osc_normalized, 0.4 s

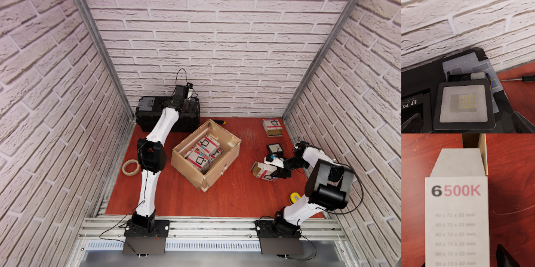R 273 -339 75, 14 44 -89, 96 -27 1, 53. L 616 142 258, 81 -13 -57, -27 -95 -17, 92. Camera -128 71 893, 63 -1 -78, 0 -100 2

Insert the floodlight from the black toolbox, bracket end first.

[-0.002, 0.000, -0.001, 0.010, 0.000, -0.001, -0.10, 0.000, 0.000, 0.000, 0.000, 0.000, 0.000, -1.00]
